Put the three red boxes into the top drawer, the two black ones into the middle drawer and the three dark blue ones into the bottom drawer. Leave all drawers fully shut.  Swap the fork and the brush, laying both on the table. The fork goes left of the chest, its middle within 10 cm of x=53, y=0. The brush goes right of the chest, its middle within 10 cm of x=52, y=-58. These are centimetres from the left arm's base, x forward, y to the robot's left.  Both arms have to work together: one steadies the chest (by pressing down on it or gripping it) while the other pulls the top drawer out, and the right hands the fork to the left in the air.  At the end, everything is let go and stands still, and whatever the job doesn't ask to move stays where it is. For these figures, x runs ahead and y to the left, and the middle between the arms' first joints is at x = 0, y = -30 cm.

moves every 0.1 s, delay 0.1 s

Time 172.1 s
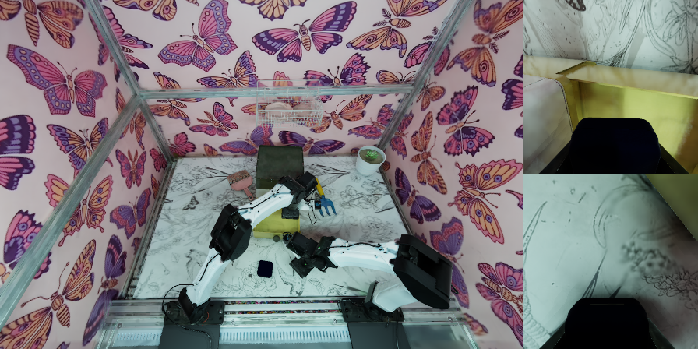C551 R536722316488598515573498568058 L525702369502595531493531405059

R497473501501500502490 L506494503
R491471505503500506490 L506495503
R489472507504500507490 L505497502
R488474507504500507490 L503501501
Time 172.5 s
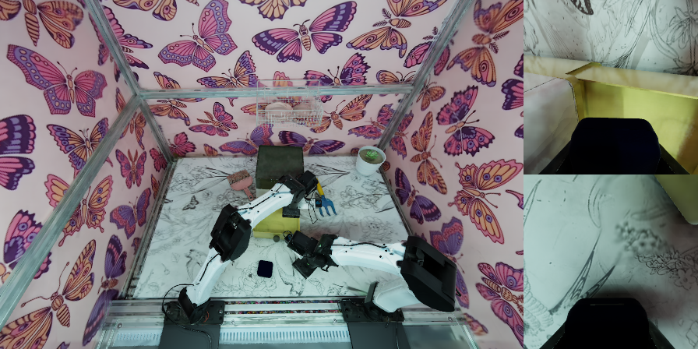C551 R537718316489598514573498568058 L526700370503594533494533406059

R488475507504500506490 L502503500
R488475508504500506490 L501503500
R488474508505500507490
R488475507504500507490
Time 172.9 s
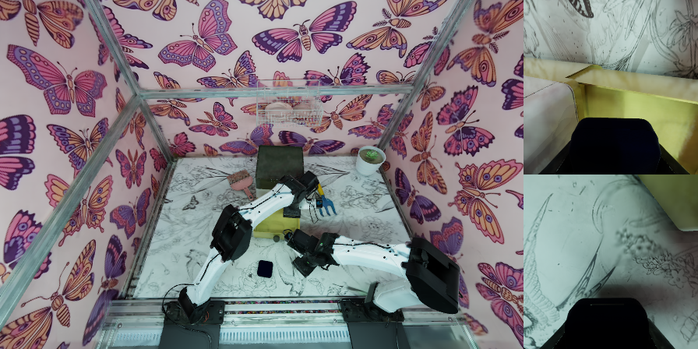C551 R536716316488598515573498568058 L527701370503594533494533406059

R490478506504500506490
R490480506504500506490
R491482505504500505490
R491482505503500506490
